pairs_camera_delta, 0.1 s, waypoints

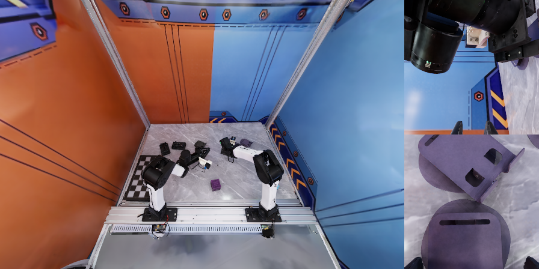R 222 138 1002, 22 12 97, 94 25 -24, 83. L 42 108 875, 83 -42 37, -1 66 75, 19. Camera 885, 0 -64 -76

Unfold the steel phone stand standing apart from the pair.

R: position x=-6 y=-2 z=+10 rotation rx=-0.5 ry=-1.5 rz=-0.3 grip=-1 | L: position x=-1 y=+0 z=+0 rotation rx=+0.1 ry=+0.0 rz=+0.0 grip=-1
